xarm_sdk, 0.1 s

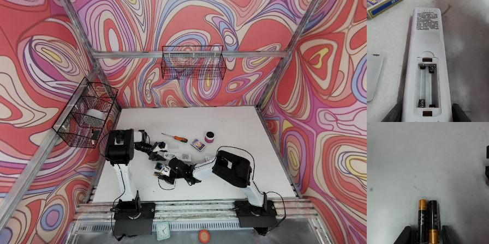R 185 190 13, 16 80 -57, 98 -20 0, 30. L 307 174 16, -10 -81 -58, -99 11 2, 50. Camera -141 57 891, 64 -1 -77, -2 -100 -1
right.set_servo_cartesian([185.2, 190.2, 13.0, 179.9, -55.2, 78.8])
right.set_gripper_position(287)
left.set_servo_cartesian([306.7, 173.9, 15.7, 178.1, -54.2, -94.7])
left.set_gripper_position(481)

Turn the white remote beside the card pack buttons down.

right.set_servo_cartesian([187.4, 189.4, 53.2, 179.2, -55.6, 79.4])
right.set_gripper_position(282)
left.set_servo_cartesian([306.6, 178.7, 14.8, 178.3, -53.7, -94.1])
left.set_gripper_position(89)
